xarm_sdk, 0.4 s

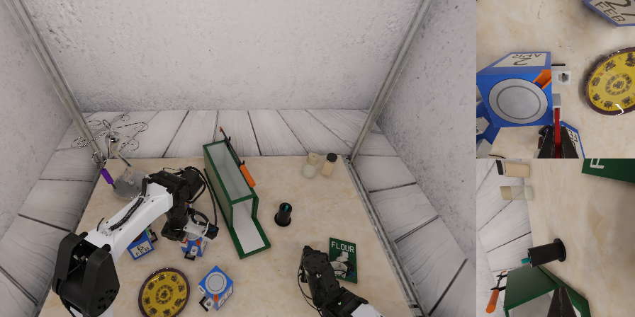R 268 -244 87, 88 -9 -46, -46 6 -89, 0. L 301 150 131, -3 2 -100, -96 28 4, 3. Camera -75 5 863, 69 -4 -72, -4 -100 2
right.set_servo_cartesian([268.0, -243.8, 87.1, -117.3, 0.8, -96.0])
right.set_gripper_position(0)
left.set_servo_cartesian([300.5, 150.0, 130.5, 177.9, 0.6, -106.2])
left.set_gripper_position(29)

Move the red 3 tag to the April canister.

right.set_servo_cartesian([268.0, -243.8, 87.2, -117.3, 0.8, -95.9])
left.set_servo_cartesian([303.9, 148.6, 119.8, 181.1, 0.0, -106.3])
left.set_gripper_position(0)
